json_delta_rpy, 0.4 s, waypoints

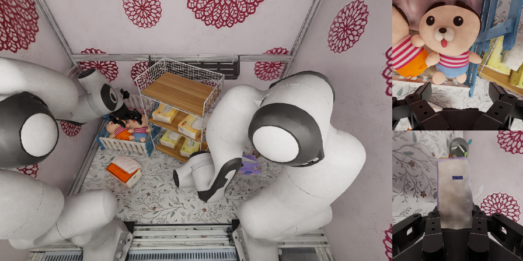R 268 -258 122, 36 -85 -40, 1 -42 91, 35. L 473 264 208, 11 -22 -97, -1 -98 22, 85. Camera -140 -48 878, 65 -2 -76, -2 -100 1

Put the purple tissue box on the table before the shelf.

{"right": {"position": {"x": 1.3, "y": -2.0, "z": -52.4}, "rotation": {"roll": 1.2, "pitch": 1.3, "yaw": -1.9}, "grip": 0.07}, "left": {"position": {"x": 0.2, "y": 0.2, "z": 0.1}, "rotation": {"roll": 0.0, "pitch": 0.0, "yaw": -0.1}}}
